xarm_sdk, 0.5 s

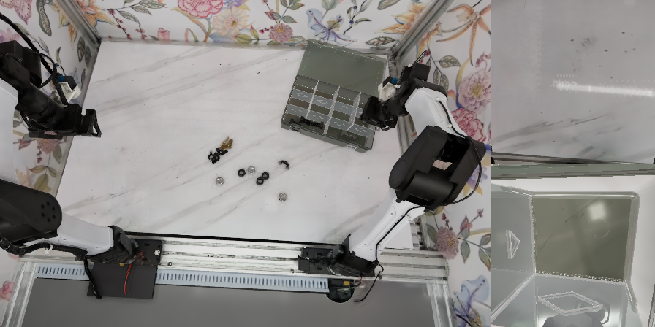R 449 -411 43, 25 14 -96, -26 -94 -20, 23. L 280 403 198, -1 0 -100, 10 -100 0, 95. Camera 30 -35 792, 31 1 -95, 5 -100 0
right.set_servo_cartesian([448.9, -411.5, 42.8, -168.0, -11.5, -17.8])
right.set_gripper_position(206)
left.set_servo_cartesian([280.1, 402.5, 197.8, 179.9, 0.7, 5.6])
left.set_gripper_position(850)

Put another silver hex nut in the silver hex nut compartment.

right.set_servo_cartesian([450.1, -405.0, 39.6, -166.4, -11.5, -18.2])
right.set_gripper_position(0)
left.set_servo_cartesian([280.4, 402.5, 197.7, 179.9, 0.7, 5.6])
